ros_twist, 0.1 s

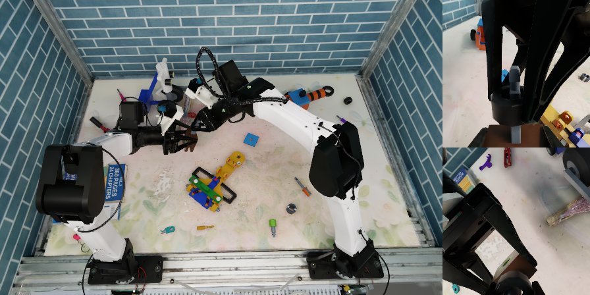R 376 102 168, 5 73 -68, 77 -46 -43, 29. L 365 122 133, 18 -94 -28, -95 -24 19, 48. Camera -100 31 833, 51 0 -86, -2 -100 -1

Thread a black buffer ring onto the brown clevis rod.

right_twist: {linear: {x: -0.006, y: 0.006, z: -0.014}, angular: {x: 0.00, y: 0.00, z: 0.00}}
right_gripper: {position: 0.015}
left_twist: {linear: {x: 0.000, y: 0.000, z: 0.000}, angular: {x: 0.00, y: 0.00, z: 0.00}}
left_gripper: {position: 0.034}
